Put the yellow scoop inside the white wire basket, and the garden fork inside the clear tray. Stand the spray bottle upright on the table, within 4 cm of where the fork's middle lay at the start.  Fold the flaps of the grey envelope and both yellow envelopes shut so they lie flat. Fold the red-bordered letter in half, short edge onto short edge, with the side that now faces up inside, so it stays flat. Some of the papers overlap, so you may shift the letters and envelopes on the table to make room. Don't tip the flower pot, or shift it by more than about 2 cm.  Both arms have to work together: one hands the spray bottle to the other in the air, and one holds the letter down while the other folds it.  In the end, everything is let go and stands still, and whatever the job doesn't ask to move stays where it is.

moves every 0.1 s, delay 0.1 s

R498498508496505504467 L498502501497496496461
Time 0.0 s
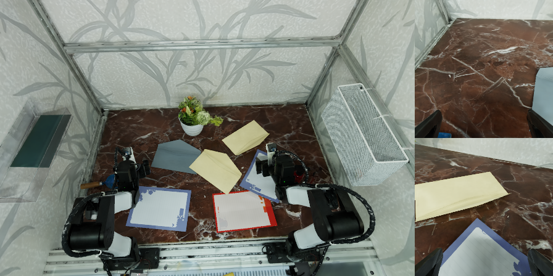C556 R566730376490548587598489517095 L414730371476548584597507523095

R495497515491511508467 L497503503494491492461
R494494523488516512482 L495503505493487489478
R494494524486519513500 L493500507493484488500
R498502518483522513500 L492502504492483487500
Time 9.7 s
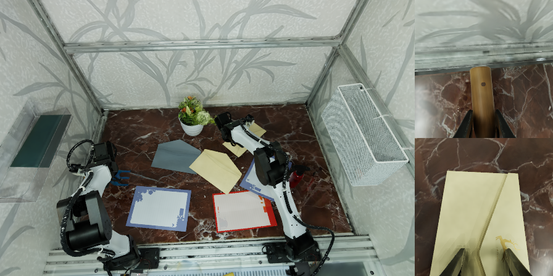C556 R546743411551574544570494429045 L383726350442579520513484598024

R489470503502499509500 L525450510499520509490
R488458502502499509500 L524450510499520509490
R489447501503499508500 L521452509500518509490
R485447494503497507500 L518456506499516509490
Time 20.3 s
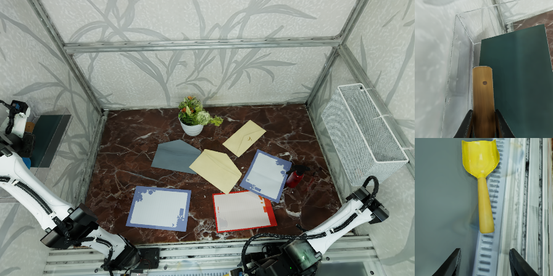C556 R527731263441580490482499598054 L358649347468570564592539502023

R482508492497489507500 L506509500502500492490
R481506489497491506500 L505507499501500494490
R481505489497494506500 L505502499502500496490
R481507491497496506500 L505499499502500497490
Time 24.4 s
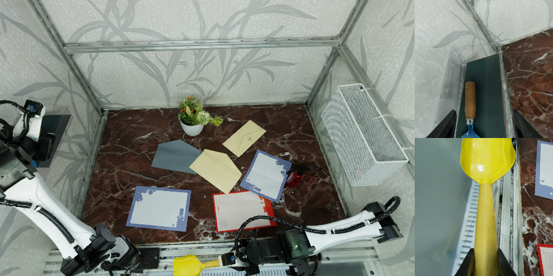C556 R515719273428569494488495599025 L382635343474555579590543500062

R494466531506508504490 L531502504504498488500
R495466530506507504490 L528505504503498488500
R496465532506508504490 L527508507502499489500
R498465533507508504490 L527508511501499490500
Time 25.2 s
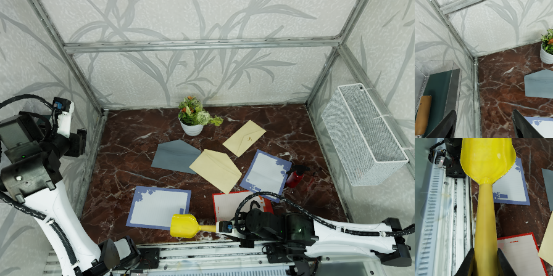C556 R513704295427566518510484598025 L403637348490556582596527494062

R508466531507508503490 L511520529494507502500
R510466532507509502490 L507523534492509504500
R510467530507508502490 L504524534492510505500
R512466530507508501490 L505523533492512507500
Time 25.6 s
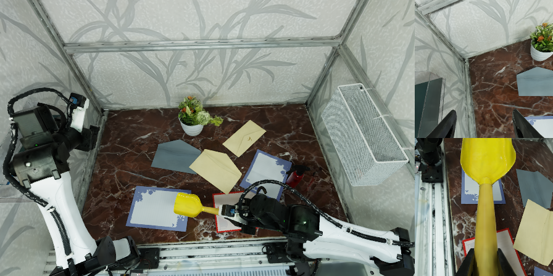C556 R516696306429563531522478595025 L407644357497562578595526483062

R515466530507509501490 L508520531494514509500
R515467528507508501490 L511517528495515509500
R517467526508508501490 L512520528494516509500
R520467526508509500490 L513523529494516509500
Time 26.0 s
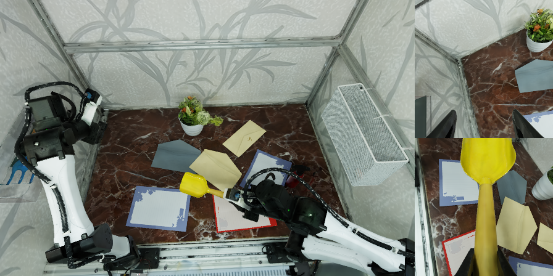C556 R520690315433562541531473591025 L409649364503567575591529471062

R519468524507508500490 L514523526494516508500
R522466524508509500490 L516526525493516507500
R525466524508510499490 L517526525493517507500
R524468521507509499490 L517525523494516506500
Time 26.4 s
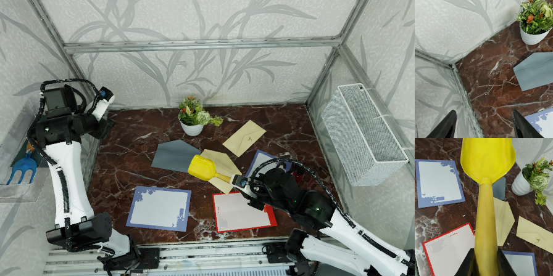C556 R528682325440560553542467584025 L413656373509572569583533455062

R527467520507509498490 L519529521493517506500
R529468519508510498490 L520531520492517506500
R528470517507509498490 L520529519493517506500
R530469515508509498490 L521531519493517506500
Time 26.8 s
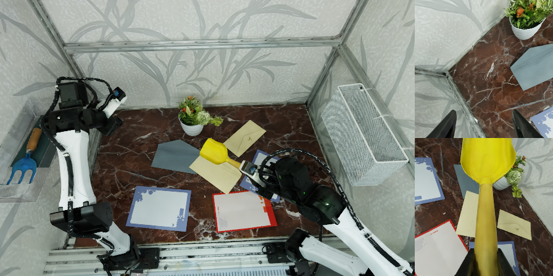C556 R535675332448558562550461578025 L417662380514576564575534443062

R533468514507510497490 L522533517492517505500
R531469511507509497490 L521531515493517505500
R531468509507509497490 L522533515493517505500
R533469507507509496490 L523534513493518505500
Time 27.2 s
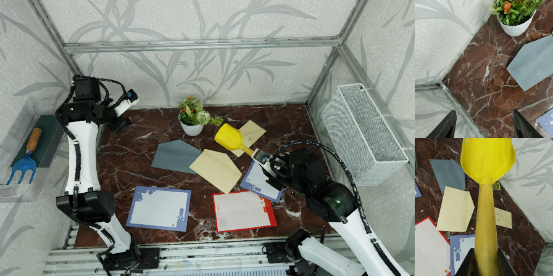C556 R546668338459556572558455568025 L422670386519580557564534431062

R532471506506509496490 L522532512493517504500
R533470503507510495490 L524534511493517504500
R533470501506510495490 L525536510492517504500
R533471500506510495490 L524534509493516504500
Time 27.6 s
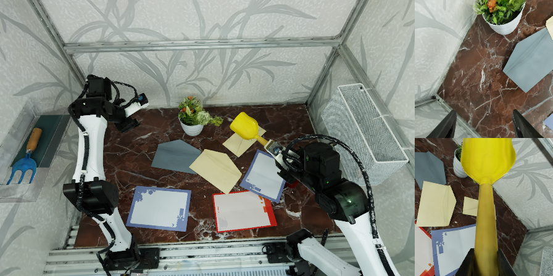C556 R556661341471554579563449558025 L427678390524583550551533421062

R536470498506512494490 L525536509493517503500
R537470495506512493490 L525537507492517503500
R535472493506511493490 L523535506493517503500
R538473492505512493490 L525537504493517503500
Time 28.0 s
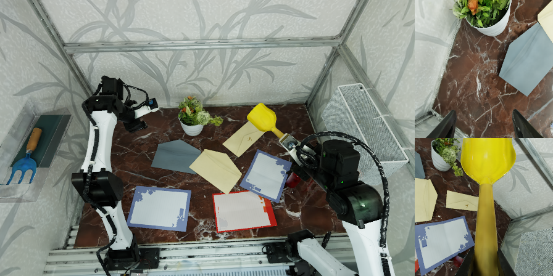C556 R569652341486550585568442545025 L434687395528586542536531412062

R539474491504512492490 L526538502492518503500
R536475491504512492490 L525537501492517503500
R534476492504510491490 L526539501492517503500
R535478492503510489490 L526541498492517502500
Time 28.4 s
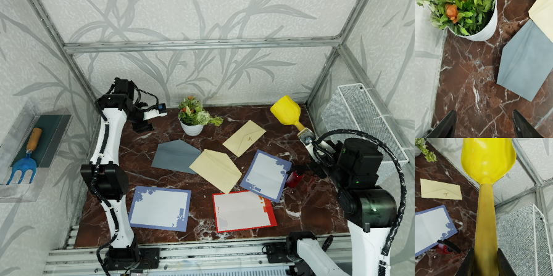C556 R581647340502548588569436534025 L440695398530589535524529407062

R535479493502509489490 L525538497492517502500
R534480495502508488490 L525538497492517502500
R535481496501508487490 L526540497492517502500
R532482497501507487490 L525539494492516502500
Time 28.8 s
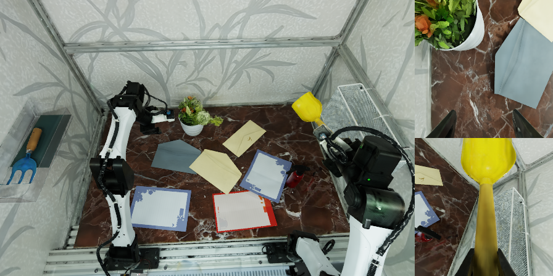C556 R596643339522547585565428523025 L447705400533591526508525404062

R533481499501507486490 L525539493492516502500
R533481500502506485490 L524538493492516502500
R536479501502507483490 L523539494492515501500
R537477503503507482490 L522542493492514501500
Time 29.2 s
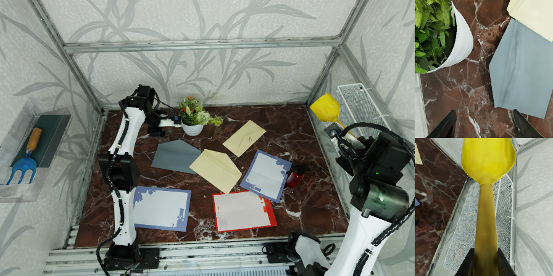C556 R607642339535548581559422521025 L453712400533592520496523403062

R538476504502508481490 L520544491492512501500
R541477504502509480490 L518544492493510501500
R543478503502510480490 L516546493493507500500
R542480502501510481490 L514549493493505500500
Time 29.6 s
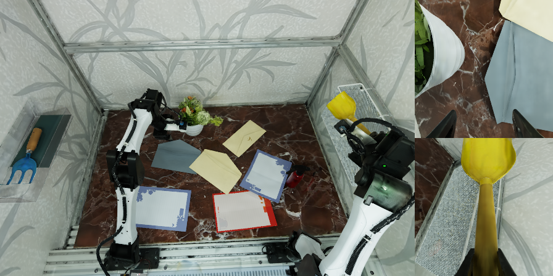C556 R620640341549543576547414519025 L458721401534593515486521403062

R530480501502508484490 L510543493494504500500
R526481502503507486490 L509539494494503500500
R523483501503507487490 L509534494495503500500
R524484500503507488490 L509533494495503500500
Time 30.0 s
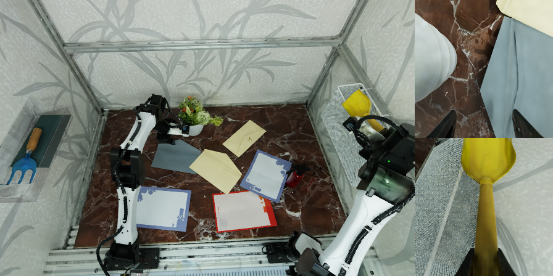C556 R627638342557538572539409517025 L460728401534593514485520403062

R521485500502507490490 L508534491494503500500
R518485500503506491490 L507532490494502500500
R515485499503505492490 L507530490493502500500
R514485498503505492490 L506528489493502500500
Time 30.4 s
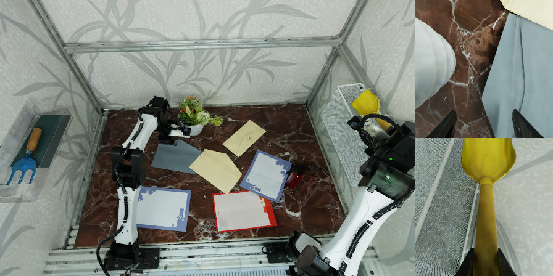C556 R633638343564535569532407517025 L461733402534593514484521403062

R513486499503505493490 L507526490494502500500
R513487500503505493490 L507527489493502500500
R512489499503504494490 L506527488493502500500
R509489498503504495490 L506524488493502500500
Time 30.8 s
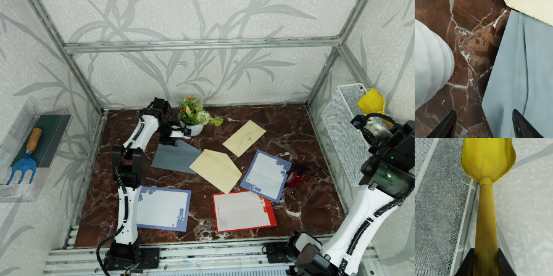C556 R636637343567532567529406517025 L461735403535593515484522404062

R506489498504503496490 L505523487492502500500
R503488499504502496490 L505522486492502500500
R503489499504502497490 L505522486492502500500
R503489499504502497490 L505521486492502500500
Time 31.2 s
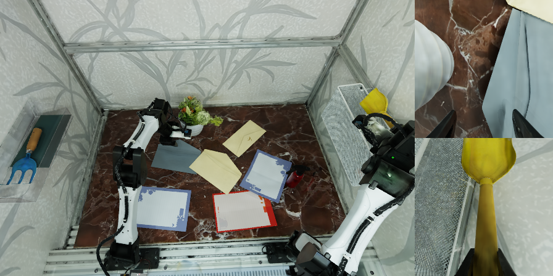C556 R637637343567532567528405516025 L462736403535593515484521404062

R503489499504502497490 L504519487493501500500
R502491499503502497490 L502513490494501501500
R501493499503502498490 L500505493497500500500
R500496499 L499499498
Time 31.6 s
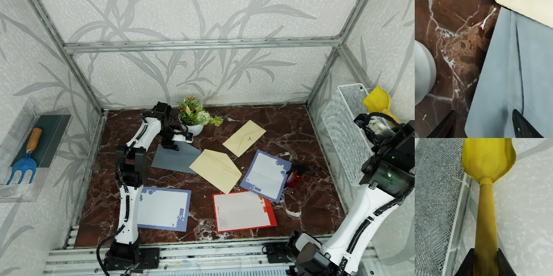C556 R638635343569529567526405514025 L463741400535593509483515403062

R499498499 L500496500
R499499499 L500495502
R498499499 L500495502
R498499499 L499495502
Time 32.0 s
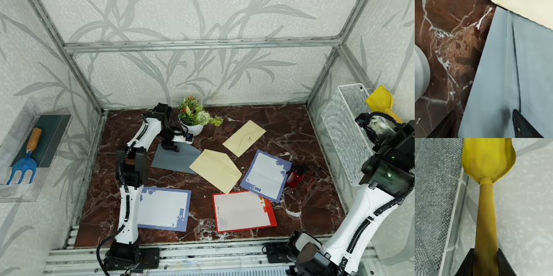C556 R638634343570527566525404513025 L463742399535593507482514403062

R498499499 L499495502
L500495502
L500495501
L500495501
L500496501
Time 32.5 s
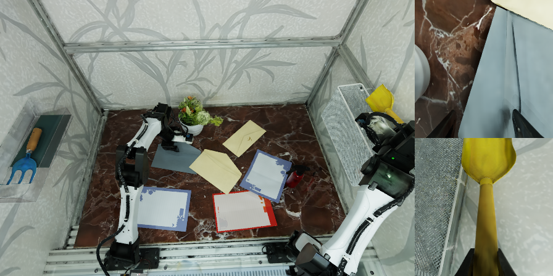C556 R638634342570527566525404512025 L463742399535593507482514403062

L500496501
L500495501
L500495502
L501495501
L500497501
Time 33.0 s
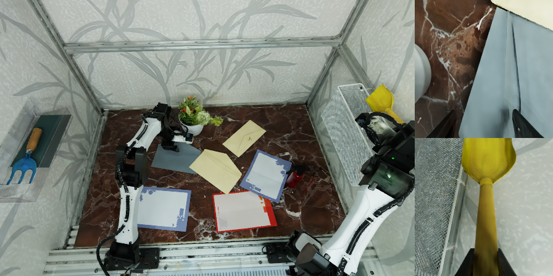C556 R638634342570527566526404512025 L463741399535593508482515403062

hold
hold
hold
hold
R500505500491500500490 L500501497500500500460
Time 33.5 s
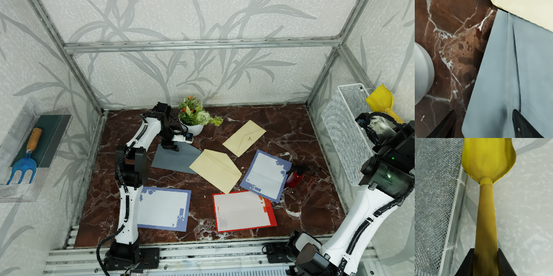C556 R638634342570527566526404512025 L463741399535593508482515403062

R500508499483500500490 L499501494500500500460
R501509497476500499490 L498500491499500500460
R500511496473500498490 L497502492500500501476
R500514493471500497490 L498505492500501501487
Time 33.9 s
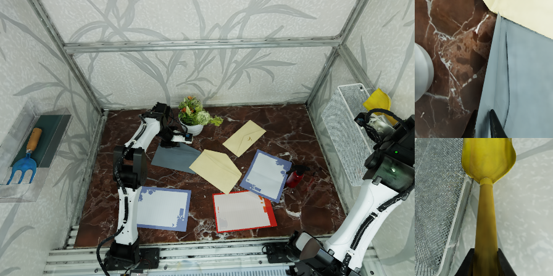C556 R638635343570537562526407526025 L463739397536593509483516403001

R500517491469500497490 L497505490
R501517490468500497490 L496503488
R502517489468501497490 L495503487
R502517488467501497490 L492502486503496501500
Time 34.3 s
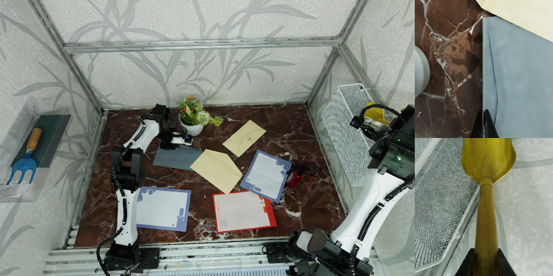C556 R639638343571549551523416550025 L462739394536593509483516403001

R502518486467501497490 L489503485507492501500
R502519485467501497490 L486502486511488500500
R502519484467502497490 L484502492514485500500
R502519484467502496490 L484502500517483500500
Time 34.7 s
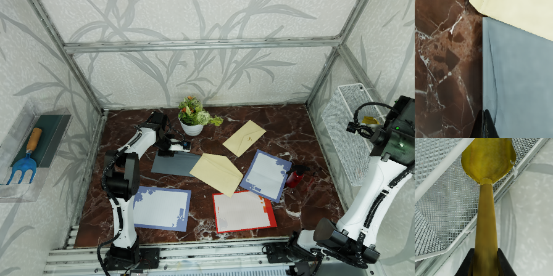C556 R639642341572559536521432570025 L460739385536592517490522403001

R503517485469502495490 L483502504516483500500
R503514485474502496490 L485502508514485500500
R503511486479502495490 L488501512510489501500
R502509488483502495490 L490501513507493501500
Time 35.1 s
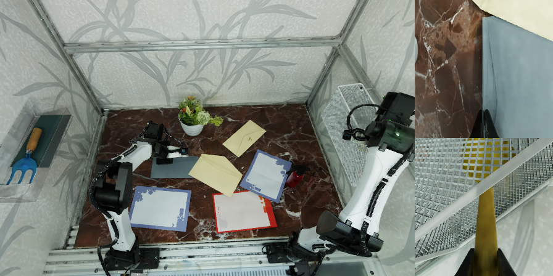C556 R640646340575563523520447582025 L458739382534589531501533405001

R501510489484502495490 L492502512504495502500
R501512490484501495490 L492502509503496502500
R501511489484501495490 L492503507502496502500
R501509489485501495490 L493503506502497502500
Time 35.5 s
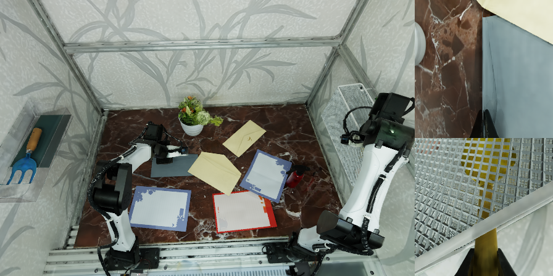C556 R640650339577562515520455587025 L457738384533588535504536407001

R501502490489501495490 L494503505501498501500
R501499491492501496490 L496503503
R501497492494500496490 L498503501
R500498492494500497490 L499503500
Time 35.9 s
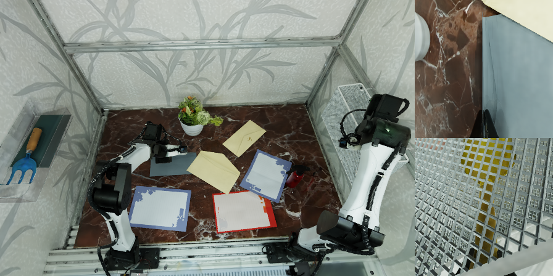C556 R640652338579561510520460590025 L456738385531587537505538408001

R500498493494500497490 L500503499
R500498493494500498490 L500503499
R499499494495500498490 L500503499
R499500494496500499490 L500503499
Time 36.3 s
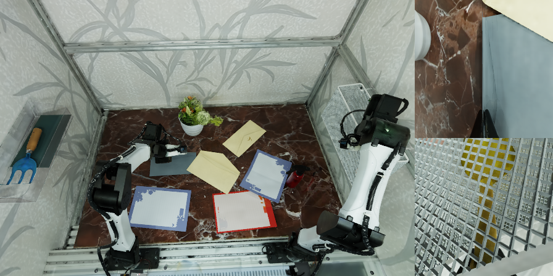C556 R641651338580559508519462590025 L456738385531587538506538408001

R499500496 L500503499
R499501497 L500503499
R500502499 L500503499
L501503499
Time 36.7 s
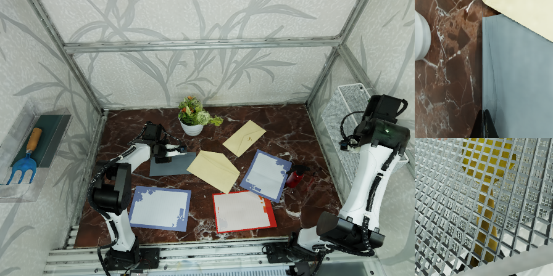C556 R640651337580559507518464591025 L456738385531587537506538408001

L501502499
hold
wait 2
R500501501500500501514 L501495489498500500540
R500501501500500501509 L501489479497500500540
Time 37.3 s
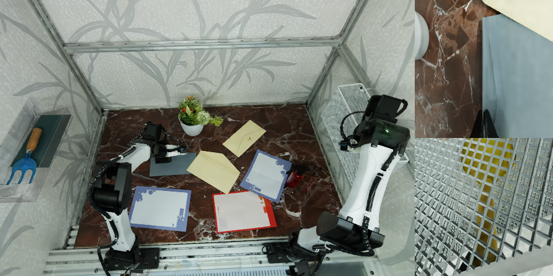C556 R640651337580559507518464591025 L455739385531588537506537407014

R499500501501499500507 L501488477496500500531
R498499501 L502483480498500500506
R489494501505498497500 L503485482493500499500
R480489501509497495500 L503493477485500499500
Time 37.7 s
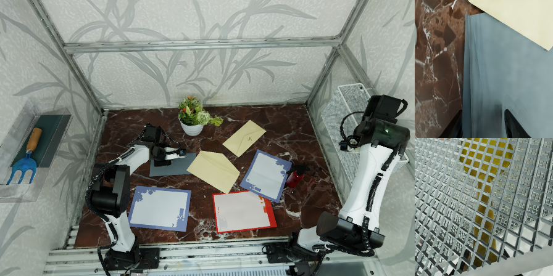C556 R640651337581559508518464592033 L455738380530590533506532406044

R471485501513497493500 L503502474477500499500
R469482499517499491500 L505507476474500498500
R468486500519500491500 L504519478476500498500
R468490500520501492500 L504525478479500498500
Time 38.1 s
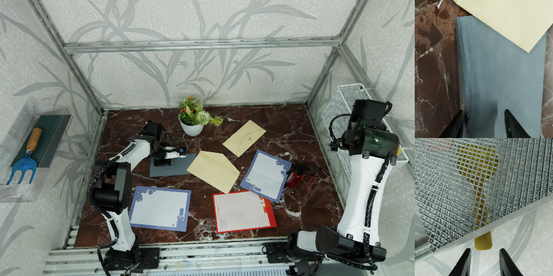C556 R630647336583552519509454588033 L455740376531593518506517402044

R470499503521503498500 L503520483485500498500
R473507504523505503500 L503512491490500498500
R480521505521507511500 L503512491492500499500
R485532505518507516500 L503512490493500499500
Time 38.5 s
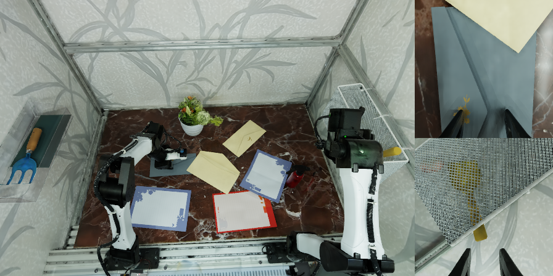C556 R618648338583547531507437577033 L456743374533594507506505400044

R490537506516506521500 L503513491494500500500
R490540509516504525500 L503513491494500500500
R489541511517503527500 L503513491494500500500
R488541514517502527500 L502513491494500500500
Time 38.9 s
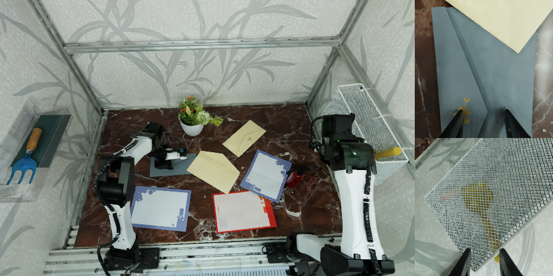C556 R616660338575558531524433570033 L456743374533594506506505400044

R486541515518502528500 L502502491494500500500
R486539516518501528500 L502492490494500500500
R485537517519502528500 L502480490494500500500
R484536517519501528500 L503468491496500500500
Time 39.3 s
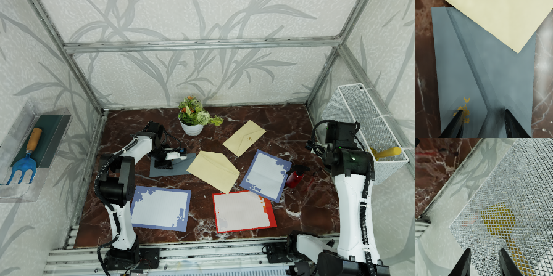C556 R614673338561571535543434562033 L456743373532595504506502400044

R483535517520501527500 L505457494498500498500
R483533517520501527500 L506451495499499496500
R483531517521501527500 L514447496502497490500
R483528518521501527500 L522447497505494484500
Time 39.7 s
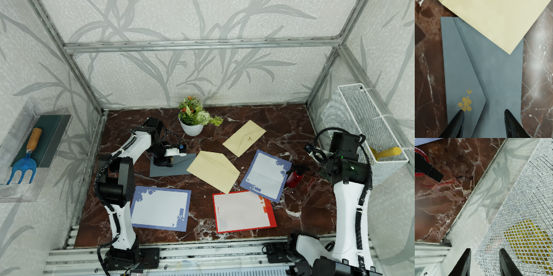C556 R612686339545579542560439551033 L456734374534594503507501400044

R482527517521501527500 L528453497506492479500
R481525517521501527500 L532460497507491475500
R481524516522501527500 L534466497506492473500
R481523515522500526500 L535467498507493471500
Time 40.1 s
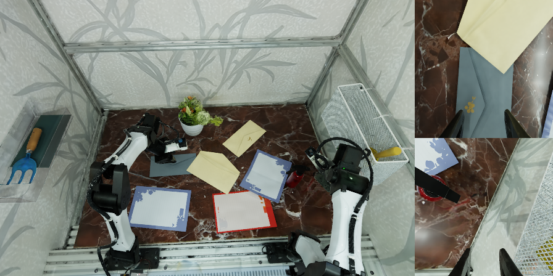C556 R609696339530582549574448542033 L462726373548587511516504401044

R481521515522500526500 L535463499508495469500
R481518515523499526500 L535459496509496468500
R481516514523499526500 L533456492510499468500
R481515512523498525500 L531454489510500467500
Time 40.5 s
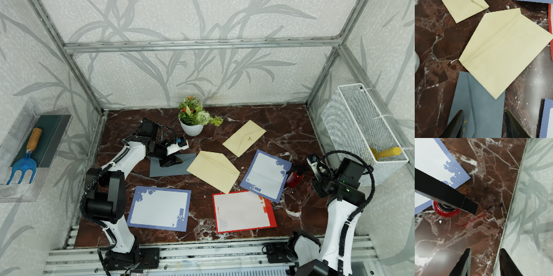C556 R606708338512578561588463530033 L471721370569570519525502403044

R480513511524498525500 L529454483509503467500
R480512510524497524500 L527455478508506467500
R481509509523497523500 L523458475508508470500
R482504509522496521500 L519462474508509474500
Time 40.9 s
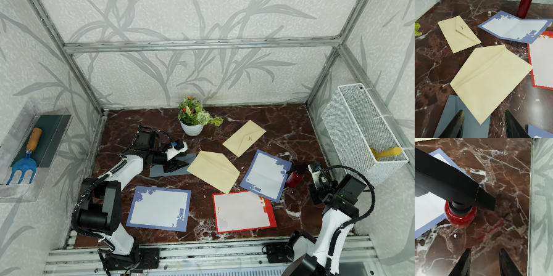C556 R602716337499571571595478523033 L477716364584551521525498403044

R484500508520496518500 L515465476508509478500
R487494508516495512500 L511469484508507484500
R488493507514496510500 L509471487508507487500
R489493507513496510500 L508475487507507489500
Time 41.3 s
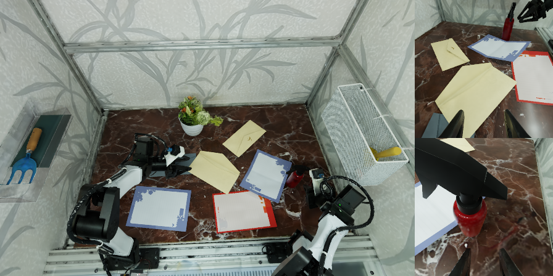C556 R600720337490561579597489520033 L480712358592534518520496402044

R490497504512497510500 L506478485507506490500
R491497503510497510500 L506480484506506491500
R491497503510497509500 L505480485506505492500
R491497503509497509500 L505480487506505492500
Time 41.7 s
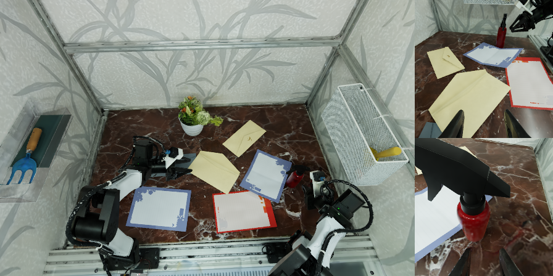C556 R599722338487554583598494520033 L481710355595526515516496401044

R491498503509497509500 L504481487506505492500
R492497503508497508500 L504483488506505493500
R493495503507497507500 L504483491506504495500
R493494503506497506500 L504483494506503496500
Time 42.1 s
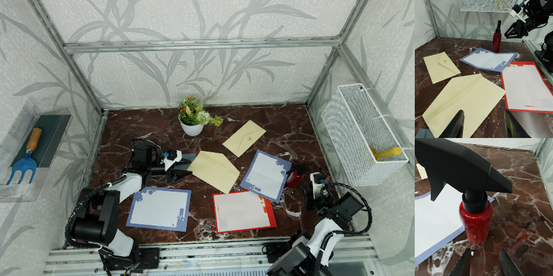C556 R598723337485551585598497520033 L482710352597522513514496401044

R494494503505497505500 L503484495505503497500
R494495502505497505500 L502486495505502497500
R494495502504497505500 L502487495505502498500
R494496502504497505500 L502489496504502498500
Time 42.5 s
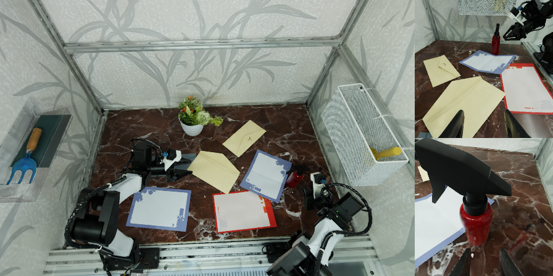C556 R598722338484549586598497520033 L482708352597520513513498401044

R494496502503498504500 L501493498503501499500
R496497501503498503500 L501498499
R497498500
hold
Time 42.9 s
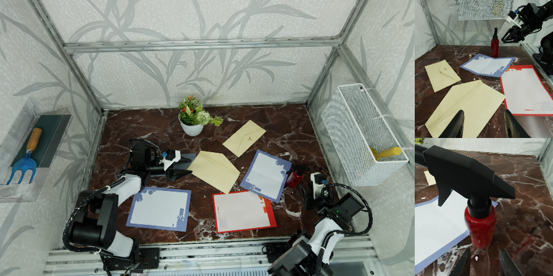C556 R596722338480546586598501522033 L482705352598518512512501401044

hold
hold
hold
hold
